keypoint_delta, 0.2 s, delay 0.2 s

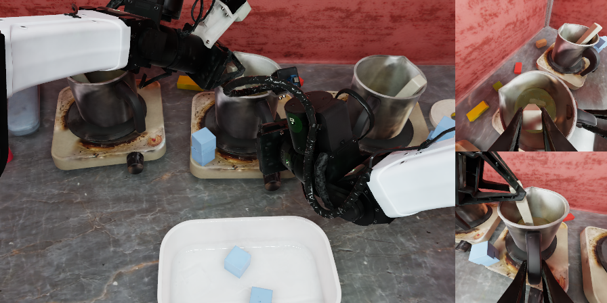R 79 477 481, -29 41 86, 95 0 32, 17. L 18 421 573, 69 55 47, 57 -1 -82, 23. Camera 599, 2 74 67, 100 -2 0

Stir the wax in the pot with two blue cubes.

R500500500517500506484500494 L530488540476533485507531451
